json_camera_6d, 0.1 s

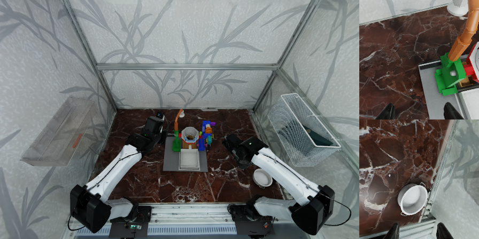R 355 202 746, 54 29 79, 74 -61 -28, 41. L -106 70 794, 12 -11 99, 97 21 -9, 51. Camera 894, 0 -64 -77
{"right": {"position": [0.355, 0.202, 0.746], "rotation": [-0.399, -0.742, 0.539, 0.744, -0.606, -0.284], "gripper": 0.041}, "left": {"position": [-0.106, 0.070, 0.794], "rotation": [0.200, -0.970, -0.136, 0.973, 0.213, -0.089], "gripper": 0.051}}

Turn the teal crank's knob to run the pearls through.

{"right": {"position": [0.328, 0.173, 0.754], "rotation": [-0.363, -0.860, 0.358, 0.750, -0.498, -0.436], "gripper": 0.041}, "left": {"position": [-0.097, 0.049, 0.795], "rotation": [0.085, -0.970, -0.227, 0.996, 0.087, 0.001], "gripper": 0.052}}
